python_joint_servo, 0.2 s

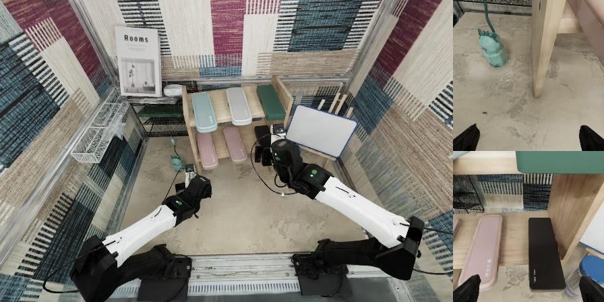R joints 46 72 73 -24 37 14, 343 -113 354, 94 9 -34, 10 -100 0, 92. L joints -39 63 38 -19 -37 -30, 296 195 167, 81 10 -57, 12 -99 0, 92. Camera -129 48 897, 64 0 -77, -2 -100 -2
right.servo_j([0.808, 1.258, 1.266, -0.413, 0.647, 0.251])
right.gripper.move(0.092)
left.servo_j([-0.674, 1.102, 0.664, -0.330, -0.648, -0.526])
left.gripper.move(0.092)

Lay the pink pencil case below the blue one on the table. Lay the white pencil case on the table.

right.servo_j([0.880, 1.361, 1.479, -0.594, 0.735, 0.322])
left.servo_j([-0.762, 1.164, 0.813, -0.526, -0.739, -0.674])
